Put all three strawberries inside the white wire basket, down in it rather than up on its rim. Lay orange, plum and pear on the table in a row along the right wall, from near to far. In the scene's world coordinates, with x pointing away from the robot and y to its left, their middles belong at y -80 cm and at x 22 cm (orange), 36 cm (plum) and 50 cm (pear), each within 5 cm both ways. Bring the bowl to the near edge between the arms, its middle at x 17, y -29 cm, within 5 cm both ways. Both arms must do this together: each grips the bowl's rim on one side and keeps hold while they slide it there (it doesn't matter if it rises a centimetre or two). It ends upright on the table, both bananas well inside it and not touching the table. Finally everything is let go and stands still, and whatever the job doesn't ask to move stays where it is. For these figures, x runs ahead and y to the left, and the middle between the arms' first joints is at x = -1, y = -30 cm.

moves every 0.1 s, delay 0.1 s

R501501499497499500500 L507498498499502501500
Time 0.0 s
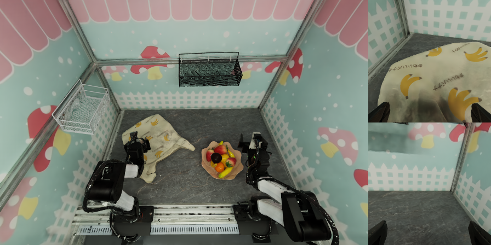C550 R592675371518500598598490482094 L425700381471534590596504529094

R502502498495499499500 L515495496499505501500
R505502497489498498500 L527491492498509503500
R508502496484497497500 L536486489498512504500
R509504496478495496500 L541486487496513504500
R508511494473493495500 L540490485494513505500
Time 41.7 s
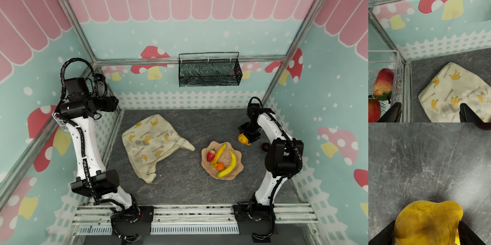C550 R593695380501599511549509413069 L413622387505558581598511486066

R541495535507488493500 L540512482493500495500
R541495535508488493500 L538515482493500495500
R540495535507488493500 L537517483493501496500
R540496535507488494500 L537517483493501496500
R540497535507488494500 L537516484493501497500
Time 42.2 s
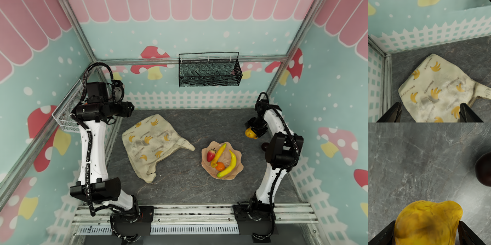C550 R607697391504599517560511420069 L431629383514565575598504479066

R539498533507488494500 L537515485494500497500
R537502532506486494500 L536515485494500497500
R536505533506485494500 L535515485494500497500
R535508533505484494500 L534513486495499497500
R531516528503483494500 L534513487496499497500
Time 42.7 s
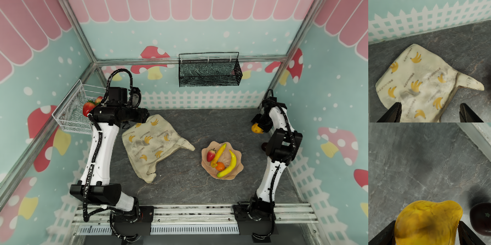C550 R622701403507597522571510430069 L448638379521572566596497472066

R527522524502482494500 L534513487496499497500
R523527520501482494500 L533512488496499497500
R518527518502484495500 L533512489497498498500
R515526517503487495500 L533513490497498498500
R513524515504490495500 L533515491496498498500
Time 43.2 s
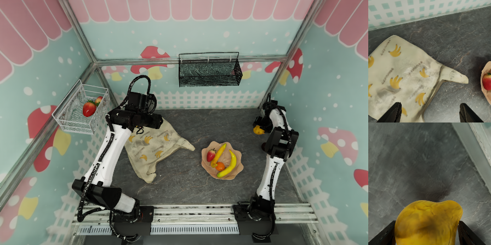C550 R630714408508598520584505445069 L465646375527577558594492467066

R510516512504493496500 L532515492496498498500
R508512509503496498500 L533518494496498499500
R507511506 L534523495494498500500
R506511505501500499520 L531524496494497501500
R506511503501500500520 L527521496495496501500
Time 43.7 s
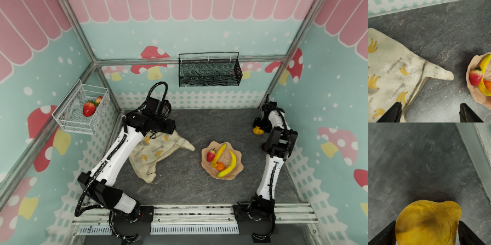C550 R631717411509597524588504452073 L480653371531580552592488464066

R505509502500500500512 L527521495495496501500
R505502502 L530522495495497501500
R505497503 L533524495495497502500
R504483502 L534526495495497502500
R503469502502499500500 L534525495495497502500
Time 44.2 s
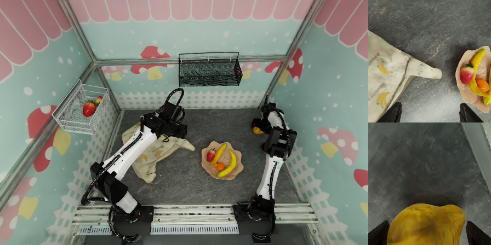C550 R631720411508597522588503453088 L495662368531584545592486463066

R502457501 L532523495496496502500
R495453495502494500500 L533522495496496502500
R487455485501489500500 L534519496497496502500
R481454479501485500500 L535516497498496502500
R479451473504483499500 L535515498498496502500
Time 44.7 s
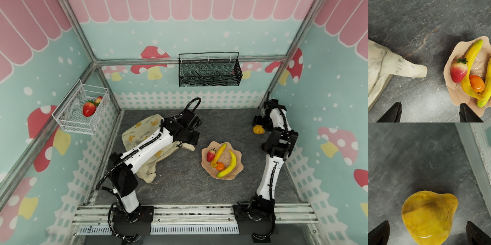C550 R630711409507597521591503458088 L510674364529588537592485463066

R480450471506483499500 L534516497497496502500
R480456468507482499500 L533518497497496503500
R482463471508483499500 L533519495497496503500
R485470472508484499500 L530519494497497504500
R488474477508486499500 L525517494497497504500
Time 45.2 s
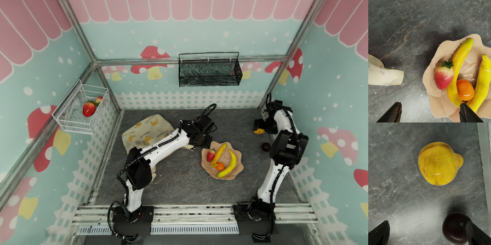C550 R622700394502598521597504476088 L526682363528590533592484464066

R490475483509488499500 L519514495497497504500
R496478493509492499500 L508508497498496504500
R498480495508494499500 L505506496498497504500
R500481497507495499500 L504505496498497504500
R499483495506496499500 L506506496499498504500
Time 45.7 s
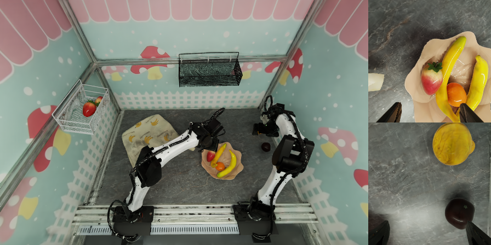C550 R618697386499597523599504488088 L534687361527591530592484465066

R499482496507496499500 L505508495498498504500
R499481496507497499500 L503508495498498505500
R500481497507497500500 L502507496499498504500
R500481498506498500500 L502506496499498504500
R500482497506498500500 L502506496499498504500
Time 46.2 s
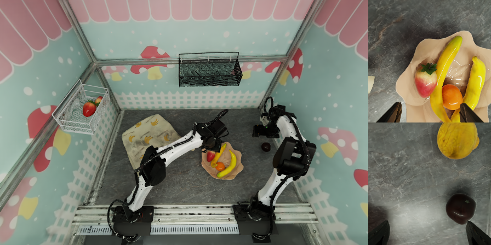C550 R617696383498597524600504493088 L538689361527592528592484465066

R499484498506498500500 L502505497499498504500
R499484499506499500500 L499504497499498504500
R501484501506499499500 L496503497499498504500
R502484503506500499500 L495502497500498504500
R502485503506500499500 L495501497500498504500
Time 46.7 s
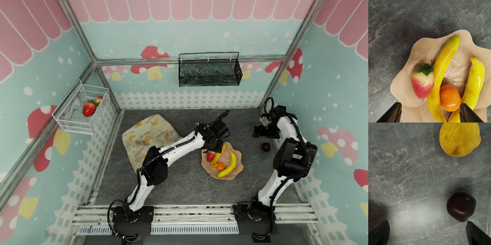C550 R616696382497597524600504494088 L540690360527592528592484465066

R502485503506500499500 L495501497500498504500
R501486502505500500500 L496502498500499503500
R501491502503500500500 L497502499
R500497501 L497502500
L498502500
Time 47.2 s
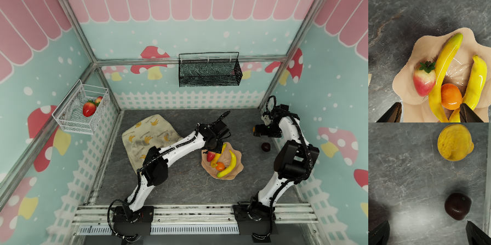C550 R617692382498596529600504494088 L539690360524593528593486466066

hold
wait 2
L501506501
L501511502499502500500
L503526503498504500500
L504540505496507501500
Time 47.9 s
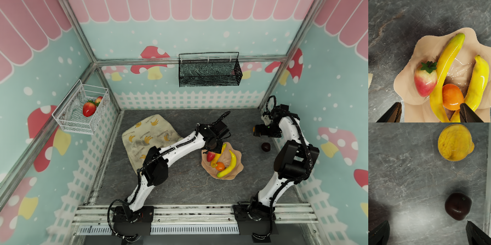C550 R617692382498596529600504495088 L539691360523593528593487466066

L506546505495509500500
L508547505496508499500
L508545505497507497500
L509534505499506496500
L510525504500505496500
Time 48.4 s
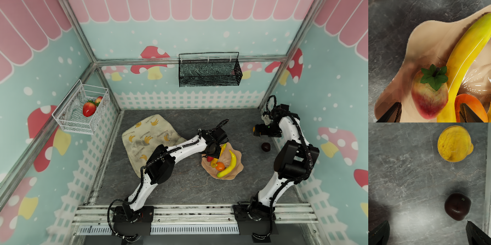C550 R617692382498595530600504495088 L539709360521595522591489461066

L509518504500503496500
L507510503500502496500
L504507502499502497500
L502507500499502498495
L501507500498502499495
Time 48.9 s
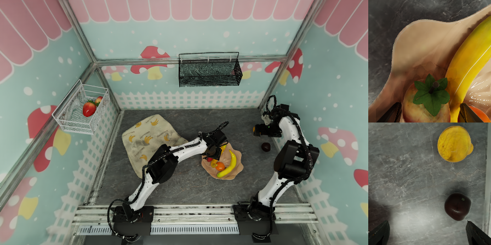C550 R617692382498595530600504495088 L542714361524594523591487460066

L501507499498502499493
L500506499498502499493
L500505499498502499493
L500505499498502499493
L499503499498502499493
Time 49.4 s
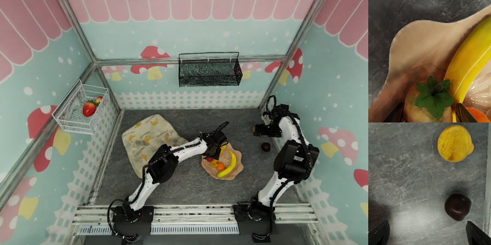C550 R617692382498596529600504495088 L542714361524594523590486459056

L498501499499502499493
R498500499 L496488499499501500493
R497499498500499500500 L494474498499501500493
R485497492499494502500 L491460498501502500493
R473494485499489503500 L491446499503503499493
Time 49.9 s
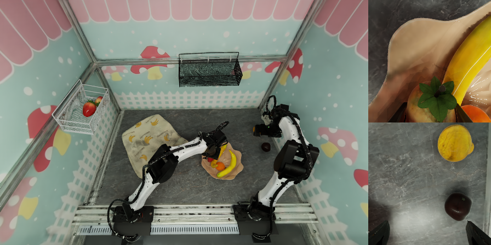C550 R617692382497596529600504495088 L541714361524595521590486458048

R465491479499485504500 L492436500505504497495
R456488474499482505500 L488428502508503496495
R453484472500481506500 L481426502510503495506
R453485472500481506500 L475430503511502496500
R453489470499480506500 L467440504511501497500
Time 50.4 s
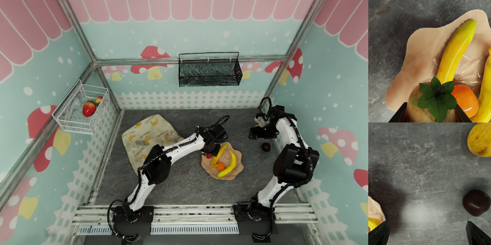C550 R605690376488596526599509512088 L538698360526594523588487454048

R453491470498480507500 L461451503510500499500
R453494469497480507500 L456460503510499500500
R454495469497479507500 L456461504511498500500
R453497467497478507500 L457459504512498499500
R454498467498478507500 L460456506512498498500
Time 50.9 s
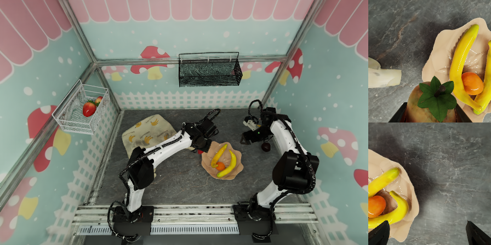C550 R589687368476595519592516535088 L524685360525592531588491454048

R454500467498478507495 L460456507513498498500
R455501467498477507495 L460457506513498498500
R455503468497477507493 L458460505512497499500
R456504468497477507494 L458460504512497499500
R456504467497477507493 L458461504512496500500
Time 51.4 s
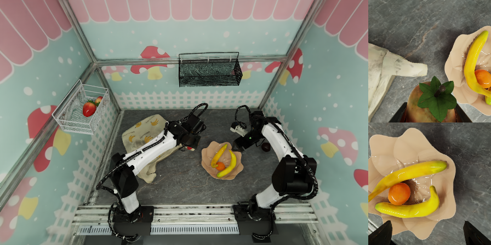C550 R572689359467594508577523559081 L509674362524588541590496456048

R457504467497477507500 L456462502511496501500
R465502471498481506500 L456463501511495502500
R473501476498485506500 L454464501510495503500
R480501479498488505500 L454466500510494503500
R487500483498492504500 L453466499510494504500
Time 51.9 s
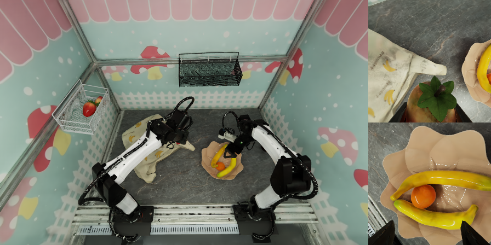C550 R558691352461592496559528576076 L494663364521583552592501461048

R491500485498495503500 L453466498510494504500
R495499487498497502500 L453466498510493504500
R496500488498498502500 L453466498510493504500
R496500488498498502500 L453465498510492505500
R497499488498499502500 L454464498510492505500
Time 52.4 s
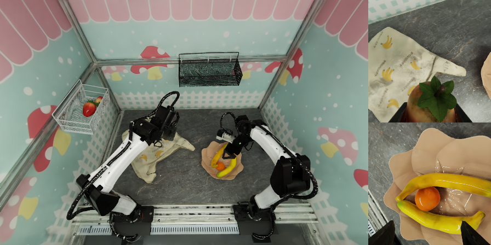C550 R556691350460592495555529578076 L478654365512579560595508470048

R497498490 L454461498510492505500
R498497494 L454458498511492504500
R499498497 L454457497511492504500
L454457496511491505500
L455458496511491505500
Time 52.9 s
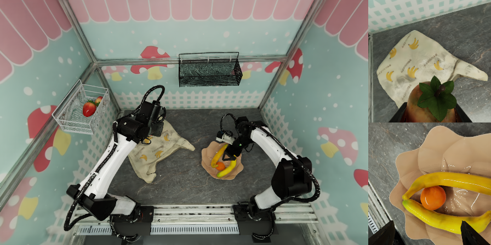C550 R555690348459591493554530578076 L461645366500575566597516481048

L455459495510491506500
L454460494510490506500
L454459494510490507500
L455460494510490507500
L455460493509490508500
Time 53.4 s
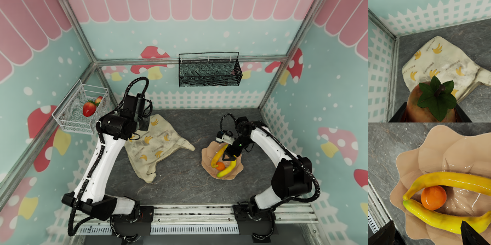C550 R555691348458591493554531578076 L445634368486570570597524495048

L455461493508489508500
L456462494508489508500
L457466496507489509500
L460470497505490508500
L464472496505491508500
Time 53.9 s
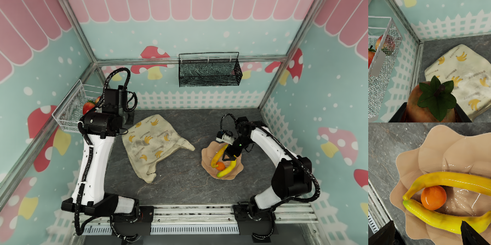C550 R555691348458591493554531578076 L429623367470562572594532511048

L470474496505492507500
L481481494504495505500
L484482495504496504500
L485483495504496504500
L484482495505495504500
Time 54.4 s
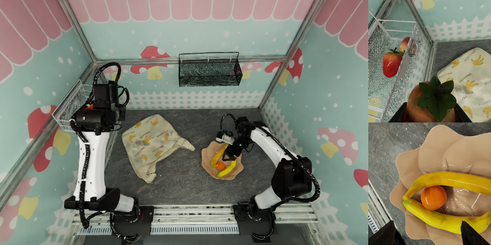C550 R555691348458591493554531578076 L420618368461559571591537519048

L486482495505496503500
L487482495505496503500
L487482495505496503500
L488483495505496503500
L488484495505496503500
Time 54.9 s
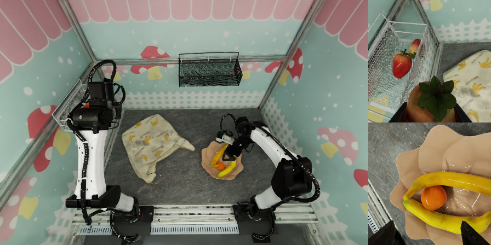C550 R555691348458591493554531578076 L415615368457557570589539522048

L491485495505497502500
L493486495504498502500
L495486495505498501500
L496487495504498501500
L496488495504498501500
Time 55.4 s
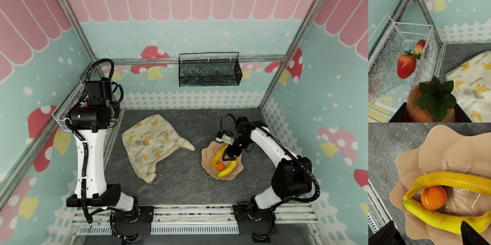C550 R555691348458591493554531578076 L414614368455557569588540524047

L497488495504499501500
L497490495504499501500
L498492496503499501500
L499493496503499501500
L499493496503500500500
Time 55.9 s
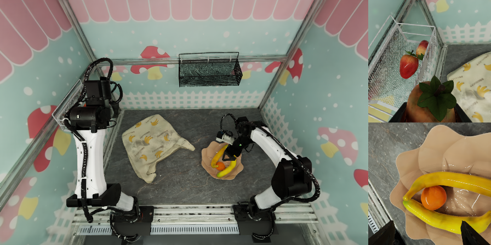C550 R555691348458591493554531578076 L413613368454556569588541525047

L500494497503500500500
L500496499
L501499501
L501502503
L501503503
